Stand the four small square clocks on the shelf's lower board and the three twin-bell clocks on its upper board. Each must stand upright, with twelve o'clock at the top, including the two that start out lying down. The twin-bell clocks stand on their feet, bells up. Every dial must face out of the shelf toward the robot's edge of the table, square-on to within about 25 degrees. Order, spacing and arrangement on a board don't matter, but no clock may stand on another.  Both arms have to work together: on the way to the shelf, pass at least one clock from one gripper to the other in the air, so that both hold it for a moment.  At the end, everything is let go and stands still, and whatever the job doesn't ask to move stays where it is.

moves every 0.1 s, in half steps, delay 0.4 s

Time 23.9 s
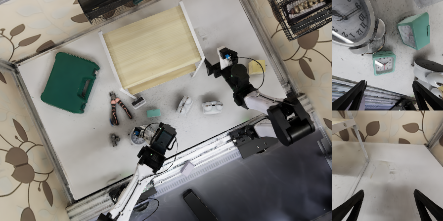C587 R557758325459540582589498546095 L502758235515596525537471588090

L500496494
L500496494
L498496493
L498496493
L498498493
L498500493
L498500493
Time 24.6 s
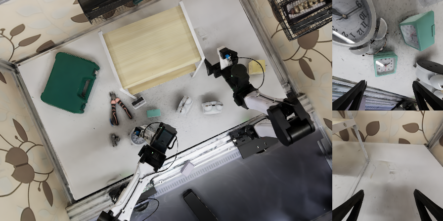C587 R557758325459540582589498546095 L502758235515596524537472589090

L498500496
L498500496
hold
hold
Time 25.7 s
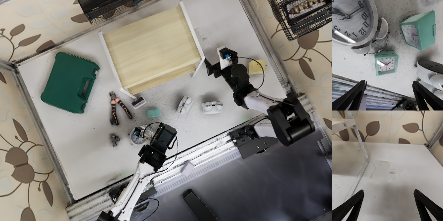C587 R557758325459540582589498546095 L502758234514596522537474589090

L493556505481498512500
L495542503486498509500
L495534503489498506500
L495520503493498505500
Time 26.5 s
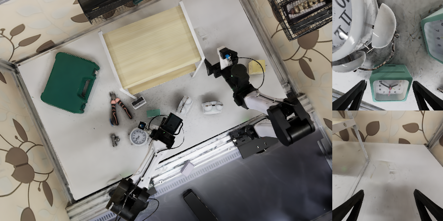C587 R557758325459540582589498546095 L503774236502600502538497593090

L494504500499498501460
L494504500499498501460
L494504500499498501460
L501490487
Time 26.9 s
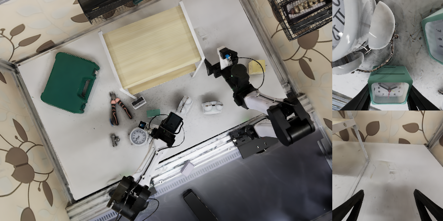C587 R557758325459540582589498546095 L503775236502600502538497593059

L506478476
L510468477507504507490
L510458482515510511490
L506448503526516518490
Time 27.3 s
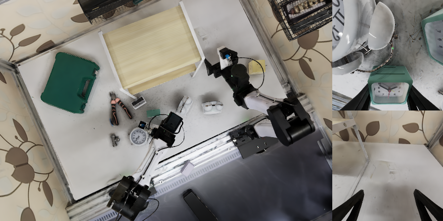C587 R557758325459540582589498546095 L503775237502600502537497593059

L497446519534518525490
L488444532540520530490
L482442541544522532490
L477440547546524533490
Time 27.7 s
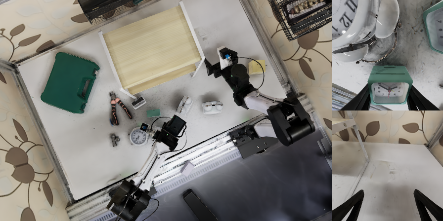C587 R557758325459540582589498546095 L505771234499600506541495591059

L476436554547526534490
L478434561549528536490
L478432566550528537490
L480428571552528535490
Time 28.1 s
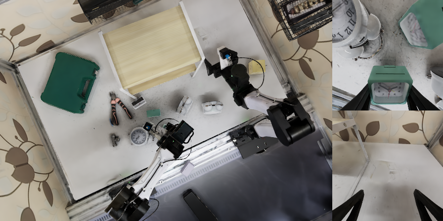C587 R557758325459540582589498546095 L505766238488597522550487586059

L478426572552528535490
L480426571552526538490
L478428569550526540490
L477430565549524541490
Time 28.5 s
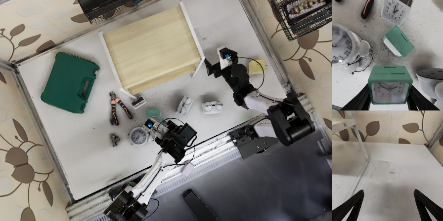C587 R557758325459540582589498546095 L502760245477588541562481576059

L478426564550524543490
L481418566550522543490
L484412566550520543490
L485408565553516542490
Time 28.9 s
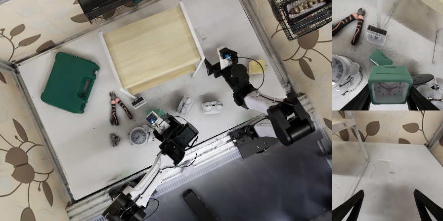C587 R557758325459540582589498546095 L499753254471575560574478564059

L485404562553514542490
L486400557553512542490
L490394556552510541490
L491392549552506538490
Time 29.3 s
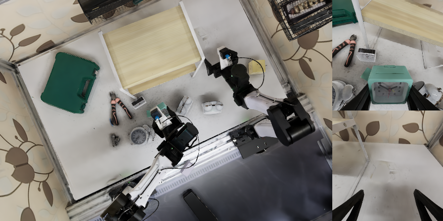C587 R557758325459540582589498546095 L498747263467557576585483550059

L494398543549504538490
L492414533544502534490
L491428525539502532490
L488440519529500521490
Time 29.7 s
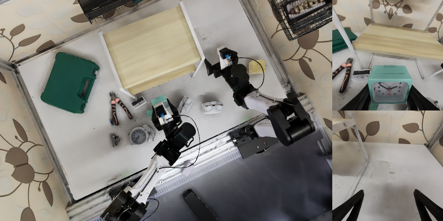C587 R557758325459540582589498546095 L498738271466534588592492539059

L488446516523498510490
L487456515519496503490
L487468515513496501490
L492474512511498499490
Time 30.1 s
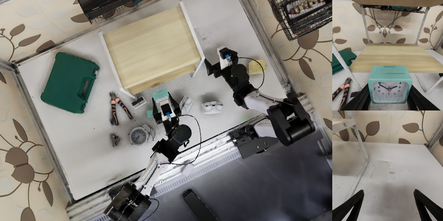C587 R557758325459540582589498546095 L498732276466516593594502534059

L496474507511500497490
L502470504512500495490
L504472504511502497490
L503472503511502497490
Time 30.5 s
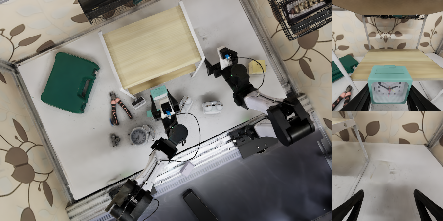C587 R557758325459540582589498546095 L495730278464512592593504536059

L503474503511502497490
L503474503510502495490
L503476503510500495490
L503476503510500495490
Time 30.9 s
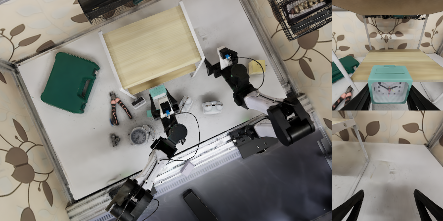C587 R557758325459540582589498546095 L495729278464511592593504536059

L503476503510500495490
L503476503510500495490
L503476503510500495490
L503476503510500495490
L503478503508500497490
L501484501507500498490
L500490500
L500494500
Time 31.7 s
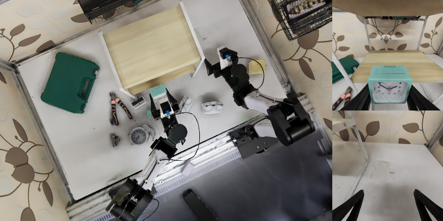C587 R557758325459540582589498546095 L496728278464510593593503536059

hold
hold
hold
L491500513
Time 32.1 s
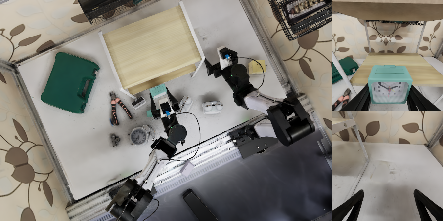C587 R557758325459540582589498546095 L496726279464508593593501536059

L483502531
L472504553
L470506567499502499490
L473506569
L481506566499506499490
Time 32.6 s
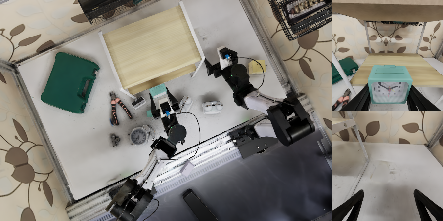C587 R557758325459540582589498546095 L494726280462508592593501538059

L489510557497508500490
L493512550497508500490
L495514541496508502490
L495514536496508502490
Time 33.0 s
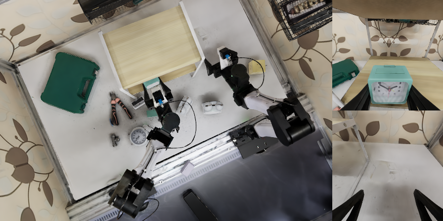C587 R557758325459540582589498546095 L487727291460508591591500540059

L500518527496506502490
L501520520497506500490
L503516511
L503508508
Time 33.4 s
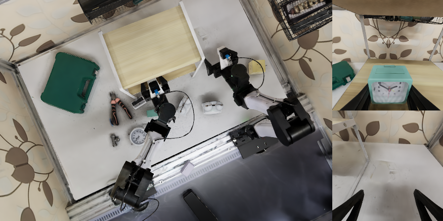C587 R557758325459540582589498546095 L485728298461508592592500539059

R499494486498496496500 L502500504500504500520
R497486473497492492500 L503500503500502500520
R496474448494484486500 L503500503500502500518
R493468427489476479500 L503502503
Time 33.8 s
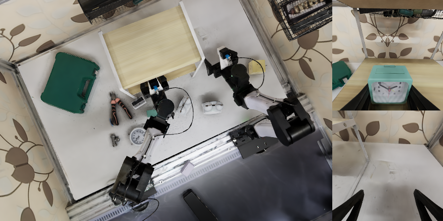C587 R557758325459540582589498546095 L485731300462509592592501538059

R492488434488478481500 L503504503
R490504427482476476500 L508502485
R487512421477474472500 L515502468
R485502430482476476500 L515502465
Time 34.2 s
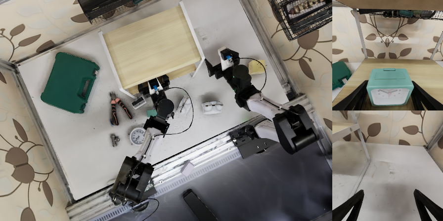C587 R557752321457540581587495549095 L485730300462509592593500538078

R475480432486474477500 L520500448
R472480429484474475500 L519486439
R471480428484474475500 L518482435
R471476428486474474493 L516476428505500497500
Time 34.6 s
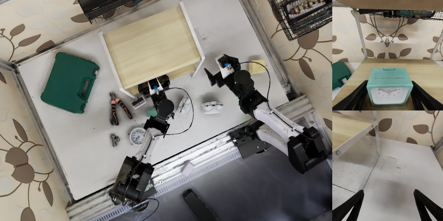C587 R555749310452549573580490559095 L486732299463510592593502537078

R469478429486476471493 L513476420507500498500
R471480434486478471500 L510480420507500498500
R470482441487478472493 L511474416508502500500
R470488446487480472493 L509472412510502501500
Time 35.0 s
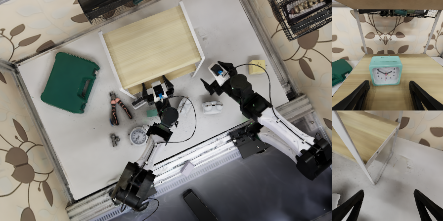C587 R548745300446557562569487572092 L490731291465510593594502535078

R466490448487480470500 L509470403510502501500
R480492463490486478500 L503474430508500500500
R476492467492488479494 L500474431508500500500
R468494463492486476494 L500478425507502501500
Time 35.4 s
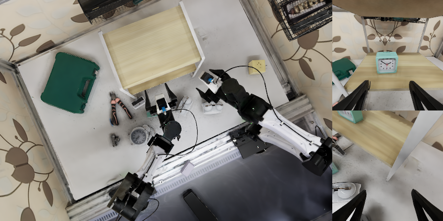C587 R540740290445566550556485581082 L494729279467507594595501533078

R451490456490480475500 L502480405506504503500
R464488468492486482500 L502480429507502501500
R467494471492488482493 L496480429507502501500
R461502468492486479493 L497486425506502503500
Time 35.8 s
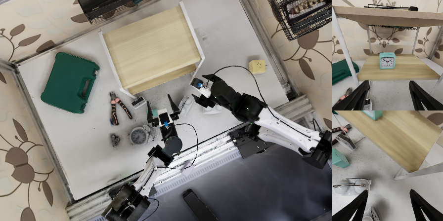C587 R534739284448575541545483588076 L496725269470502595595500530078

R443502459490482475500 L498484407504504504500
R460500470493486481500 L495482431
R460502470493486481494 L488484438504500501500
R458506465493484478494 L488492438500502503500
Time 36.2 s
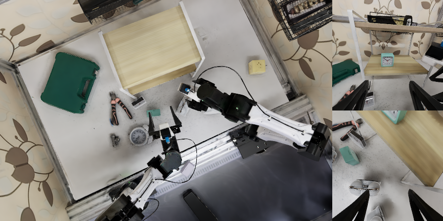C587 R526738279451581533535483592070 L498721257473498596596498527078

R443508459492480476500 L493494430499506504500
R438514455489476474500 L491492441
R439518454488474471500 L488496454499502504500
R445518456488474471500 L488504465499500507500
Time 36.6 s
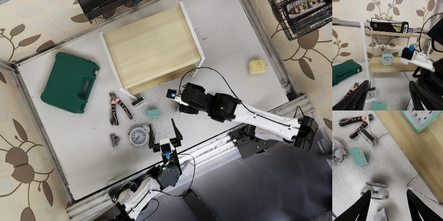C587 R516739275456586526525484595064 L499718247476495597597496524078

R448524450488472471500 L490508475499500507500
R455526451487472470500 L492508485497500506500
R461526454488474471500 L494512492496500507500
R482520463490480475500 L495514493496502507500
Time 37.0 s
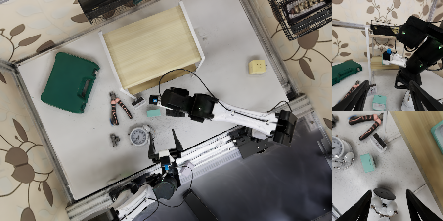C587 R503741270464591518512485598064 L500715239479494598598494521078

R495520466492482476500 L497514495496502507500
R500518470492484476500 L498514493496502507500
R493520472490484478500 L500514494496502510500
R496522472492484479500 L500514494496502510500
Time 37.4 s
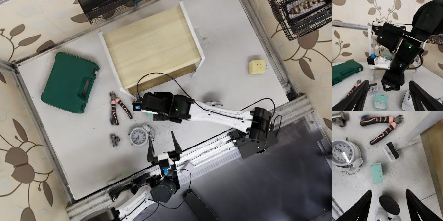C587 R493745265471595511500489599064 L499714238478494597597493522078

R506520476492488482500 L500514494496502510500
R513518479493490483500 L500516494495504509500
R515518484494494486500 L501516496496504507500
R513520485494494486500 L501516496496504507500
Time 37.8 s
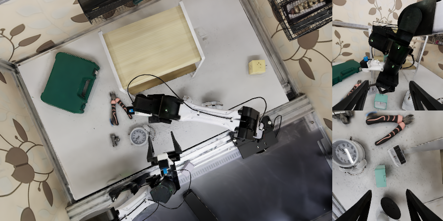C587 R489747263477597507493491599064 L498714238478494597597493522078

R513524485495496488500 L501516496496504507500
R512524487495496488500 L501516496496504507500
R512518487497496489500 L501516496496504507500
R512516487495496490500 L501514496497504506500
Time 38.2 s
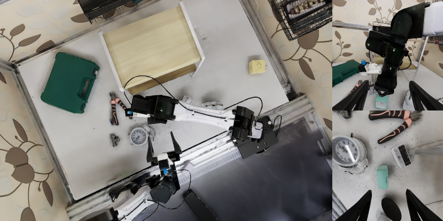C587 R489749262481598505490493599064 L498714238477494597597494522078

R512512487495496490500 L501514496497504506500
R512510487495496490500 L501514496497504506500
R511510488495496490500 L501514496497504506500
R511510488495496490500 L501514496497504506500
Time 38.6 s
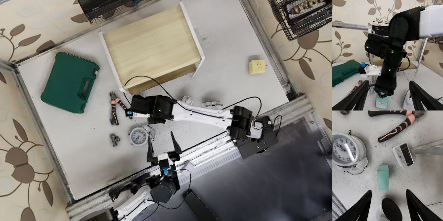C587 R490751262483598505490493599064 L498714238478494597597495522078

R511508488497496492500 L501514496497504506500
R511506488495496493500 L501512496497504506500
R511506488495498493500 L503508497
R511506488495498493500
R511506488495498493500
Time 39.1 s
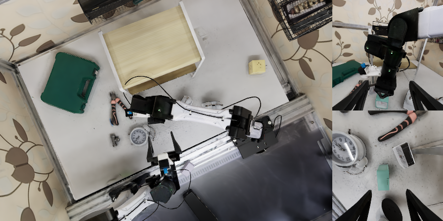C587 R490752262483599505490493599064 L498715238478494597597496522078

R511504488495498493500
R511506488495498493500
R509504490497498492500
R509504490498498493500
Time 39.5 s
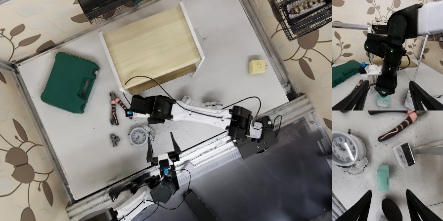C587 R490752262483599504490494599064 L498716237478495597598497522078

R508504491497498495500
R508504491497498495500
R508504491497498495500
R509504490497498495500
R508504491497498495500
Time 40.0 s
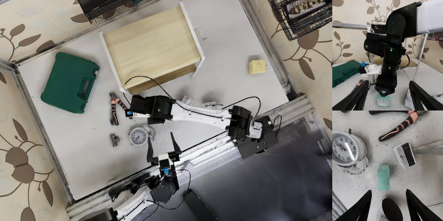C587 R490752262484599504489494599064 L498716237479495598598498521078

R508506491498498493500
R511504491498498493500
R508504491497498495500
R508504491497498495500
R508504491497498495500
R509524487497496489500 L504510498499500504500
R513546482496496483500 L511518497495502509500
R513568482496496478500 L522540493491504519500
R513582482494496473500 L529556491486506528500
R515578486494496476500 L532572488484506536509
R512566489495498479500 L532574486482506538509
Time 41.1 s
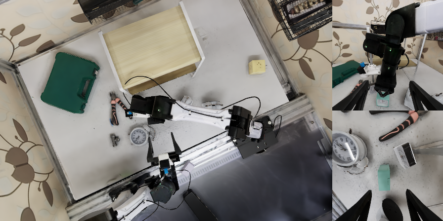C587 R490753261485599504489495599064 L499717237480495598598499520078

R509546492496498486500 L525566487485504535505
R507536493498498487500 L515556489488500532500
R504522493498498490500 L502538504493496520500
R503512494498498493500 L494524519495494512500
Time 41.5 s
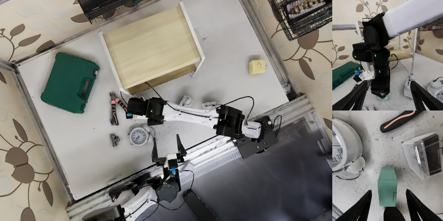C587 R491766260496600501488498599064 L505725235488499599598515512086

R505504494498498496460 L491512519499494504500
R507502493498498496460 L492506515
R507502493498498496460 L498502509
R508502494498498496471 L495498506
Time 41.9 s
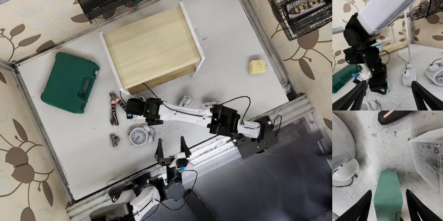C587 R491770260500600501488499599064 L508732234491503600596528508086

R508502494498498496472 L495496506
R508502494498498496472 L493496505
R508482494 L493496505
R508464494 L493496505
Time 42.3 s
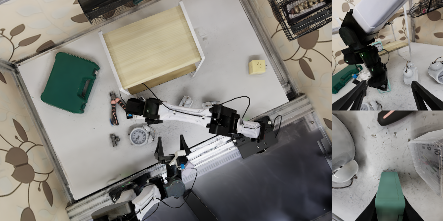C587 R491770260500600501488499599030 L508733235491503600595530508086

R518438486493498502490 L493498505
R528420477488498508490 L493496505
R531428477488498508490 L493498505
R540410479485498514490 L493498505
R540402485480500520490 L493498505
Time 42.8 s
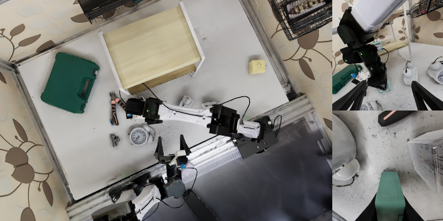C587 R490768260499600500488499599030 L508733235491503600595529508086

R546404485477500520490 L493498505
R533420490481500518490 L493498505
R531430490482500517490 L495498503
R530444484484498512490 L495498503
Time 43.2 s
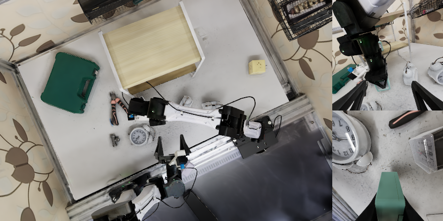C587 R495759256494600494486505599030 L508733236491503600595529508086

R532448486484498512490 L495498503
R526448486485498514490 L495498503
R525450490488500513490 L495498503
R519458490491500510490 L495500503
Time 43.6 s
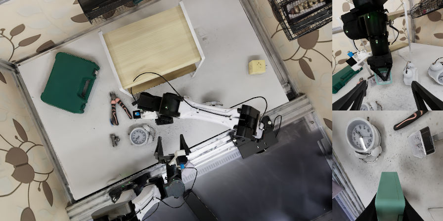C587 R499749256486598486487512598030 L508733236491503600595529508086

R518464489492498509490 L497500503
R518468489493498507490
R519468490493498507490
R519464493492500509490
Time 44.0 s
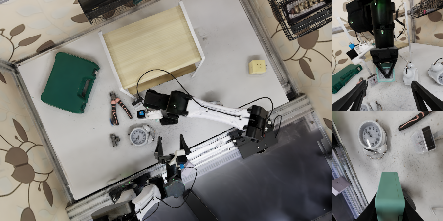C587 R502744254481597482486516598030 L508733236490503599595528509086

R518464492492500509490
R517468493493500507490
R512474492495498506490
R511480494
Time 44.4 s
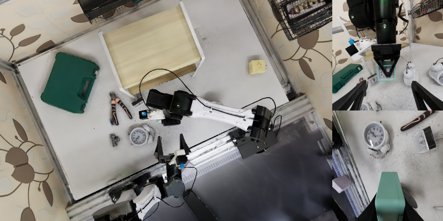C587 R503742254480596479486518597030 L508733236490503599595529509086

R510482495
R511482497
R511482497
R511482497
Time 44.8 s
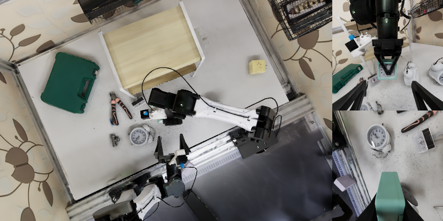C587 R504740253478595478485519597030 L508733236490503599595529509086

R511482497
R511482497
R510484495
R507488495
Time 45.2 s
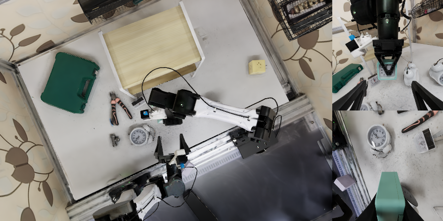C587 R504740253478595478485519597030 L508733236489503599595529510086

R505496497
R504502498
hold
hold
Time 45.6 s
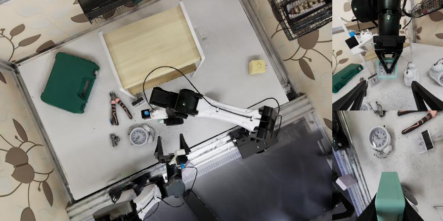C587 R505738253476594477485520597030 L508733236489503599595529510086

hold
L495500517
L492502533
L492502554
L502504566501504499500
L508502566500508497500
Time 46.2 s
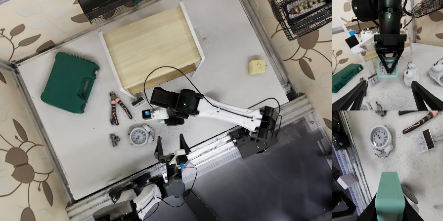C587 R505738253476594477485520597030 L507733237488503599595529511086

L513500560500512497500
L515496549501514496500
L516502542500514500500
L519506533500514500500
